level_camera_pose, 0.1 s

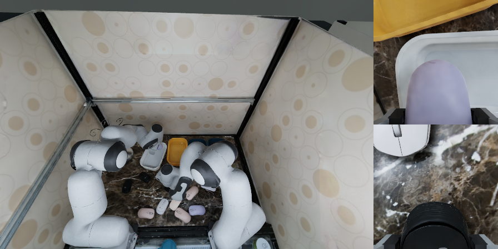R -95 1107 375, -1 100 0, -86 -1 51, 59. L -215 1013 665, -16 97 19, -26 14 -95, 57. Camera 1128, 2 75 66, 100 -3 0
R476777344499600500414499551059 L446753416484597519474514405057

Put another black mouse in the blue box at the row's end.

R478770343499600500414499551019 L446753416484597519474514405016
